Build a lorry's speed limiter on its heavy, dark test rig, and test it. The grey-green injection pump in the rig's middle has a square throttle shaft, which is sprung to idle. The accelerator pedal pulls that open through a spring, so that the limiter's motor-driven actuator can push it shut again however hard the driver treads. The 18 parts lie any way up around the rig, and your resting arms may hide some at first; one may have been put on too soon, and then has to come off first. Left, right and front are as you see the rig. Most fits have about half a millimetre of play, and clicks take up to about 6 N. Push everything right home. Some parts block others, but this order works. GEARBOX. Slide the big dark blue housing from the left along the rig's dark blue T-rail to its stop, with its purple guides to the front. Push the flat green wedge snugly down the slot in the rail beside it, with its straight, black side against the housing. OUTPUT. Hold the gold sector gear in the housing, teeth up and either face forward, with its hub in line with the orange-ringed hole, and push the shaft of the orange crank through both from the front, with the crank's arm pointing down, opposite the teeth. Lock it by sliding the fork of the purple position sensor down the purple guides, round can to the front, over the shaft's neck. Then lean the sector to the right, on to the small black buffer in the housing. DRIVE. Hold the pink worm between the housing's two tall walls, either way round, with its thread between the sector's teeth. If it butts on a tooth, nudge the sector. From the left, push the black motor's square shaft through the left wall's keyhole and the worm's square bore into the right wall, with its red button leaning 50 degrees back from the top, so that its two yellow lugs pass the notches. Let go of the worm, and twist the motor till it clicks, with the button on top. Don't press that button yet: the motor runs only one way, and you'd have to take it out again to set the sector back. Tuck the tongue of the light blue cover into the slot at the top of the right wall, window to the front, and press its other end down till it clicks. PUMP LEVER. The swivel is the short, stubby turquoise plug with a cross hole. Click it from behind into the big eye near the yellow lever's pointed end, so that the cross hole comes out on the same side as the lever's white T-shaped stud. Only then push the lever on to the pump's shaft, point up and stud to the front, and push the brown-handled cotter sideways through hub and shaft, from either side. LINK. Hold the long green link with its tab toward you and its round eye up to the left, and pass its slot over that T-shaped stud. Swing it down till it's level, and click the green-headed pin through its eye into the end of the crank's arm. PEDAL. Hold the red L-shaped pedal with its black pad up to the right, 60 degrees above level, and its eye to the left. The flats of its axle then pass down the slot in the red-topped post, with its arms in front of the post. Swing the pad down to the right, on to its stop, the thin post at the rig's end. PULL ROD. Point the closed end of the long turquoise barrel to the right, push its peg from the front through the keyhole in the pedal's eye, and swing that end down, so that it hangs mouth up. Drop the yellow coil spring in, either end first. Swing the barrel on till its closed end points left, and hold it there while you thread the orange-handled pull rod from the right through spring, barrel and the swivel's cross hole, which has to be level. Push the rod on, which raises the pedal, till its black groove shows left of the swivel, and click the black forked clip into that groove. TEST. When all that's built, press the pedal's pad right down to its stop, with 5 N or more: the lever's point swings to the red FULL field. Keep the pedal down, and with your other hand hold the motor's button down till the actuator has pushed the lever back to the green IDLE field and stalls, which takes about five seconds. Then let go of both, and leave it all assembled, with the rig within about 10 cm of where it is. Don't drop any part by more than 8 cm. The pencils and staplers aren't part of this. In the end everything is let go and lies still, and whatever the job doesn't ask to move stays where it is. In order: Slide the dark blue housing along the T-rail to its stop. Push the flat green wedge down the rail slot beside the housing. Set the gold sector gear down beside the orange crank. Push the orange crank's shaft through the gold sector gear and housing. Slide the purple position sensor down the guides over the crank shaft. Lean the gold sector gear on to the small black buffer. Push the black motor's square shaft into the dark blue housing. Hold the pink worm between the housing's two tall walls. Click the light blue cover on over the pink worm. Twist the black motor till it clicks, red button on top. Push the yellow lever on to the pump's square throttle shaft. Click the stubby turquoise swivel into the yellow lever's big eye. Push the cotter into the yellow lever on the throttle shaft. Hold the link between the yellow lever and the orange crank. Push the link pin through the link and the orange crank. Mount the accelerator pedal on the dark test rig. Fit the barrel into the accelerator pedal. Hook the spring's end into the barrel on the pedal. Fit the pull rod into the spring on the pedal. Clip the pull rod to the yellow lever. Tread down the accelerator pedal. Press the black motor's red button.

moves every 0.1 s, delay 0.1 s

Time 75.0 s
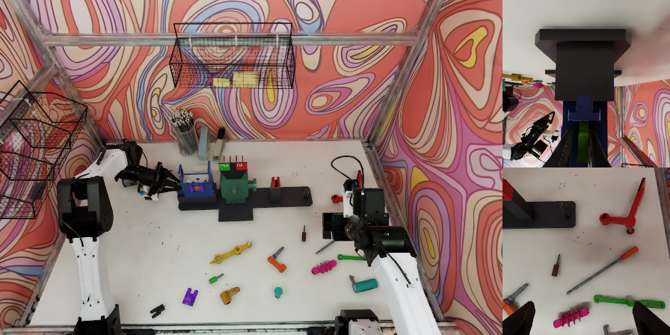C550 R563675347500579561600499501092 L441695391586551502498499600015

L473484498498498498500
L475487501500498498500
L483491502
L489495501
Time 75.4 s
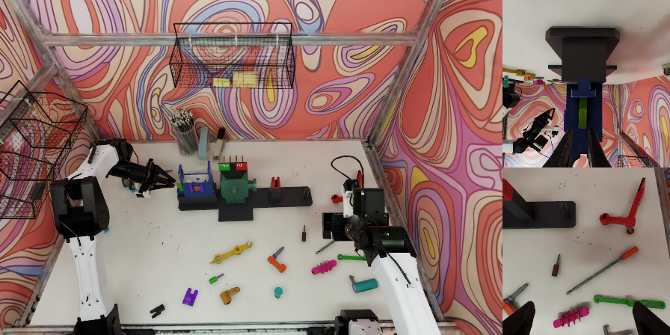C550 R563675347500579561600499501092 L435691391586551503497499600015

L492496500
L492497500
L492496501
L492497502
